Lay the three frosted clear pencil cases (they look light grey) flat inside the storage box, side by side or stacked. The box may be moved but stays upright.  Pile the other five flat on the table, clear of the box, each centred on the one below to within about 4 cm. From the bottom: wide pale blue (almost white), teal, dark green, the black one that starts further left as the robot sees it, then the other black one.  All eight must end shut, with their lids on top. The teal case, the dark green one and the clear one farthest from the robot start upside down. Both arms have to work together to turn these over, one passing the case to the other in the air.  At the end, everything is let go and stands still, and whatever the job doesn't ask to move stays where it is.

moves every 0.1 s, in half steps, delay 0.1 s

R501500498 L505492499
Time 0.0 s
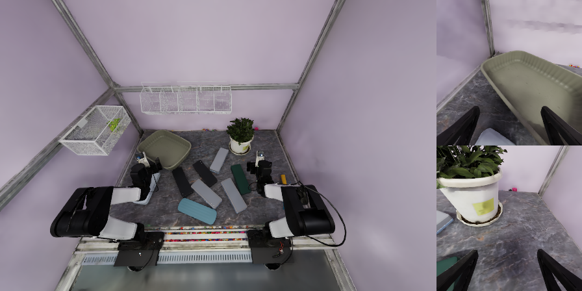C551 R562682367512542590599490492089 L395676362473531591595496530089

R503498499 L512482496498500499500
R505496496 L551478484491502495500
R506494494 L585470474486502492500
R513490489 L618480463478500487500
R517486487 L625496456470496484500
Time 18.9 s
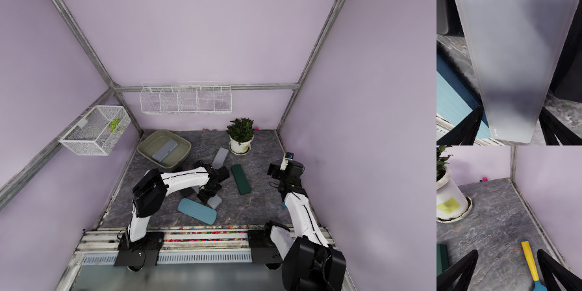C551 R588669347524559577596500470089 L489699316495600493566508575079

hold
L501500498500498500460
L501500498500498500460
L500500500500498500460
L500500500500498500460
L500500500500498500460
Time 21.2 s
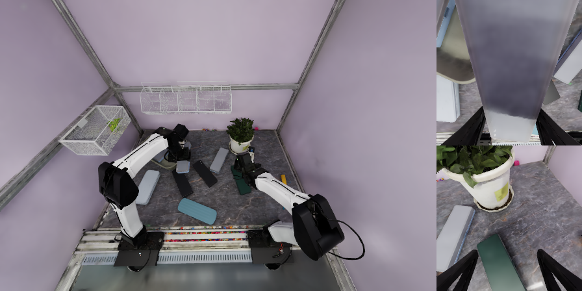C551 R539676358517569571596504473089 L445667360503599513600498498068

R427518517487516502500 L378502597502584527490
R427520517485516502500 L382518595502578524490
R430520516485514502500 L385532590498572522490
R430520516483514501500 L409558566496556519490
R431520514481512500500 L431574552494540513490
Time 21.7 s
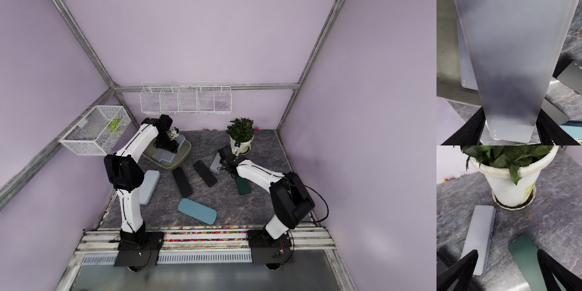C551 R520677366514574566595509469089 L422672379497599513591508460068

R431522517478512501500 L462584528493526508490
R432522515478510501500 L482586522495516504490
R437528511476510502500 L494588517493510503490
R443532505476508502500 L495586516493506503490
R460540497477506500500 L495580516493504503490
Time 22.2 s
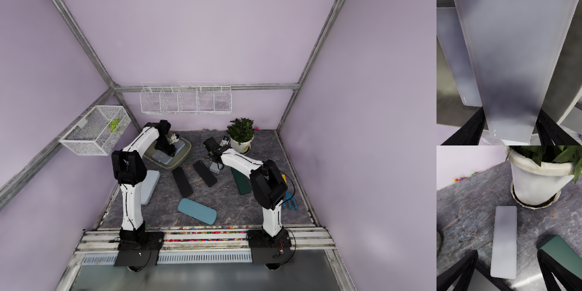C551 R503677375512579560593513464089 L418687381496600505587507451068

R473544491478504498500 L494572510493504503490
R490546482481504493500 L495556509493502503490
R498542480485502493500 L493542508
R504534477488502493500 L493526508
R506526478490500494500 L494512510
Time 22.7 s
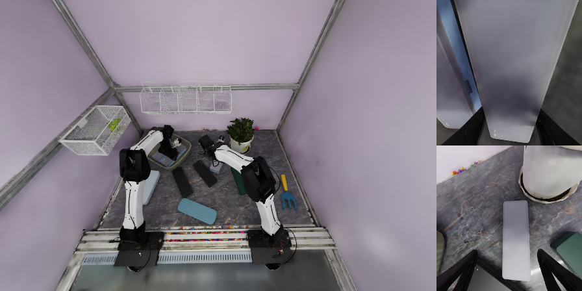C551 R498681377511582556592513462089 L418696381495600500586504450068

R508526479491500492500 L494506510
R508524479491500492500 L494506510
R508524479491500492500 L494506510
R508524479491500492500 L495506509
R509524482491500492500 L495506509
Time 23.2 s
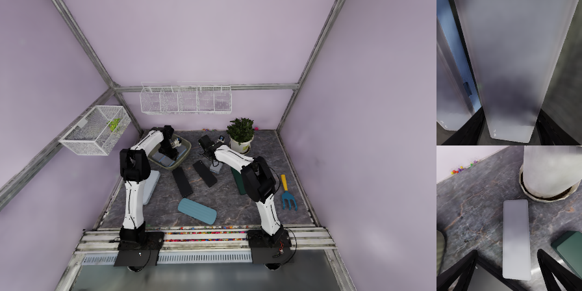C551 R498681376511583555592513462089 L418696381495600501586505450068

R507522485492500493500 L494506506
R506518490494502494500 L496506502
R506512494 L496506500
R503504499 L498504499
hold
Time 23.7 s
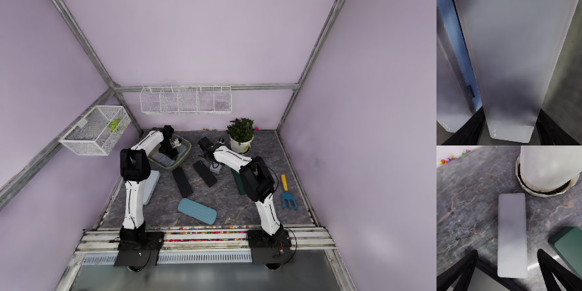C551 R499684374514585551592508461089 L417697382494600502586506449068

R501496503
R501496503
R501496503
R501496503
R501496503
R501496503
R501496503
R501496503
R501496503
R501496503
hold
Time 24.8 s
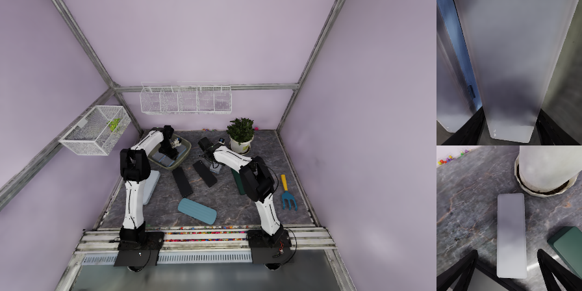C551 R499684374515584552592508461089 L417697383494600502586506449068

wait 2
R497514501498498499500
R497532501498496496500
R498558499492496493500
R498582496489496491500
R501586494486496489500
R501578494487496490500
R500552496491496492500 L500500500500500500514
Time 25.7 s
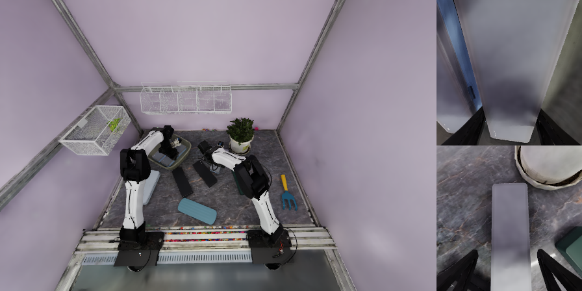C551 R500696374519586547592501461089 L417697383494600502586506449068

R497532498495496497500 L500500500500500500513
R496514500 L500500500500500500512
R495506501
R496506500
R496506500
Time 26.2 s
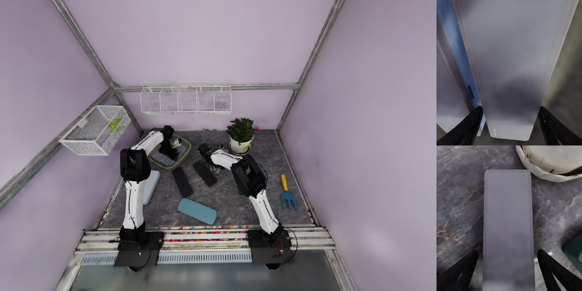C551 R500700374520587546592499461089 L417698382494600502586506449079

R497506498
R497506498
R497506498
R497506498
R497506498
R499504497
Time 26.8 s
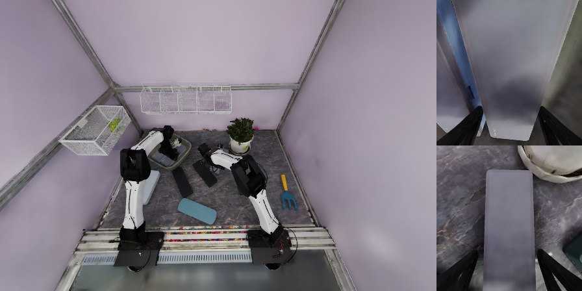C551 R500700374520587546593499462089 L417698382494600502586506449079

R497502498
hold
hold
hold
hold
hold
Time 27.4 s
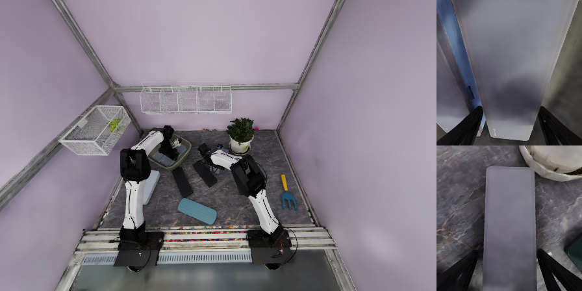C551 R499700373520587545593499463089 L417698382494600502586506449079

hold
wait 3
R502500501500502500460
R500498500500502500460
R500500500500502500460
R502498501500500500460
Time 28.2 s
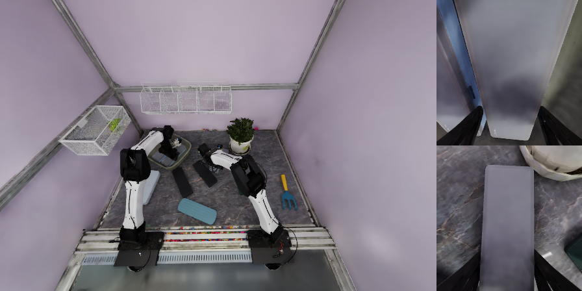C551 R499700373519587545593499463068 L417697383494600502586506449079

R502500501500500500460
R500498500500500500460
R500492500 L500488500503500499500
R500486500502500501490 L500476500
R499468502505500503490 L500448500510500499500
R499448502509500505490 L499418502515500498500
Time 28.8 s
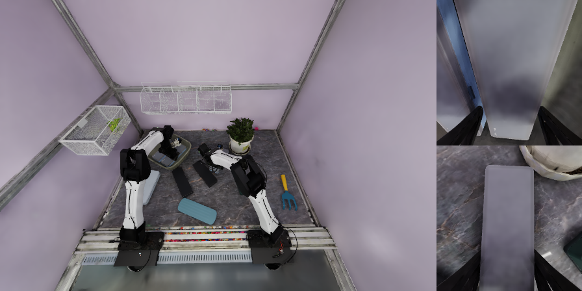C551 R499700373520587545593498463068 L417697382494600502586506449079

R491426499511498521490 L511390502532486486500
R483404497516496535490 L521368503544472473500
R470394491517492557490 L537374504552458452510
R459396494519488572490 L548390517559448437510
R451410496519486581490 L558418521554446423505
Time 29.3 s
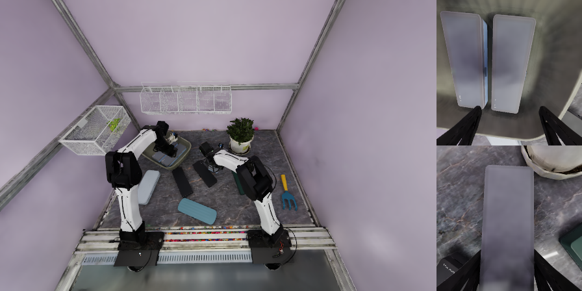C551 R496691369502588548593516466068 L420680380506598521593502464088

R450420498517486585490 L566430526550446413500
R445420498517484587490 L574430528545452406500
R442410495521484590490 L577420528542456399500
R441398493524484592490 L581408525538464394500
R442386495528484594490 L581402521534470390500
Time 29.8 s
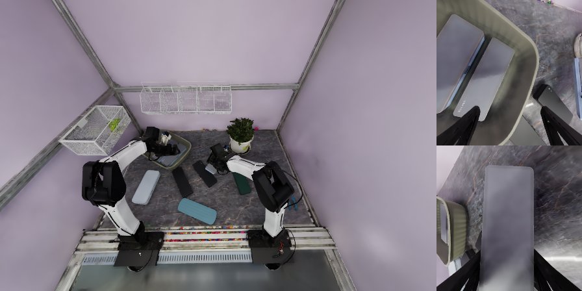C551 R492686364461579548578556471068 L430676378540580544591458494088

R445378495529484595490 L584398516528482388500
R449372495530484593490 L585396507522490390500
R454366491532484590490 L587392499517502394500
R456358488535482589490 L589388488514510396500
R461350483536482587490 L594384480511522404500
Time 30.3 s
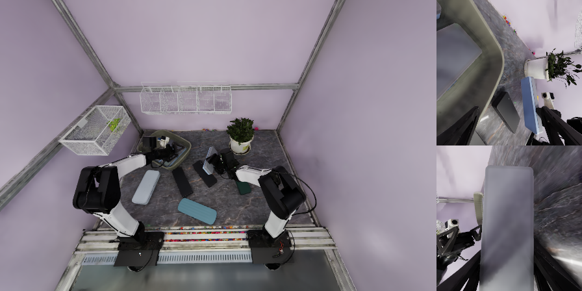C551 R485679360429551549546586477068 L443670377572544554549413505088

R466344482537484585490 L597390470508530409500
R469348481536486576490 L607404462503538422500
R474360482535488566490 L612424453497540435500
R479388485528490547490 L590438459501532456500
R485414486523492532490 L566446467506522471500
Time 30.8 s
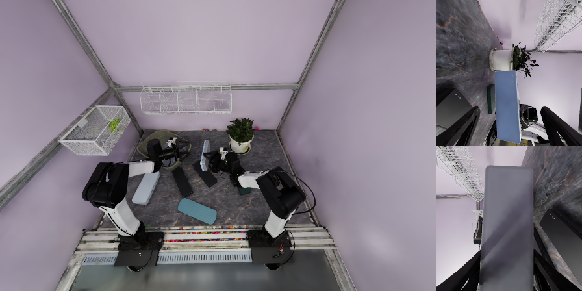C551 R480661359414514550510599490068 L462659374591509541507400507089

R490438485518494520490 L533458476509512485500
R494452487515494514490 L515472483511508490500
R497460489514496511490 L506482487509504493500
R499464490513496510490 L506486487509504496500
R499464490514496508490 L506488487508504498500
